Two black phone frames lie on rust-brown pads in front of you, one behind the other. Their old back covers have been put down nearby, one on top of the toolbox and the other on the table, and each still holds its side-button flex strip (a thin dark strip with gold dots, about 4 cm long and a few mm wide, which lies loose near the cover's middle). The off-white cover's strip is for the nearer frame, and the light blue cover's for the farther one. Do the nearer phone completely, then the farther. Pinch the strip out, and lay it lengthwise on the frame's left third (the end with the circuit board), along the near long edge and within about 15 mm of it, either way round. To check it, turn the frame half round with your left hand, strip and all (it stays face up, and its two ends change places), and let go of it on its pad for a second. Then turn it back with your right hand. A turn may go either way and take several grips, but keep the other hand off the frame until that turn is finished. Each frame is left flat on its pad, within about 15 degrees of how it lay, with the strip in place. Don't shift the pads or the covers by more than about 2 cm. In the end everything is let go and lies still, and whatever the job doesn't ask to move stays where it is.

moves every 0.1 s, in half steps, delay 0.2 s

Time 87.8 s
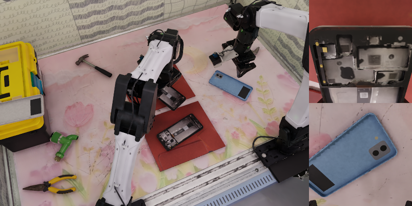C559 R578690405500600499466501594091 L510697382501600503568497573073

L505532505493664505500
L507530505493664503500
L510528508494664503500
L509530506494664503500
L507530503494664503500
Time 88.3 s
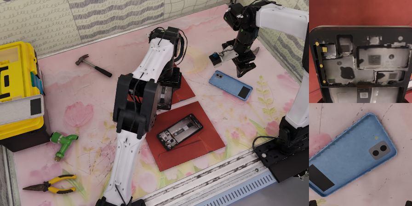C559 R578690405500600499466501594091 L510697384501600502598499479073

L508538499494646503500
L508546499494626501500
L508558499494586501500
L508570500494554499500
L510568500494530499500
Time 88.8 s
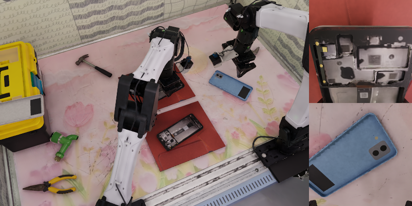C559 R578690405500600499466501594091 L510697385500600501554501416073

L511564504495516497500
L511558502495510497500
L510554500495508497500
L510548500495506497500
L510542500495504497500
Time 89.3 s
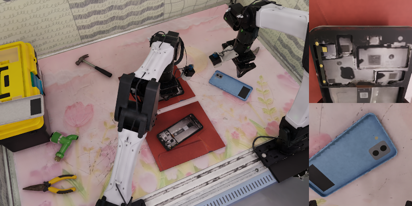C559 R578690405500600499466501594091 L510703384499600501535501406073

L510540500493504497518
L510538498493504497518
L509538496493504497511
L510534498493504497500
L508522499
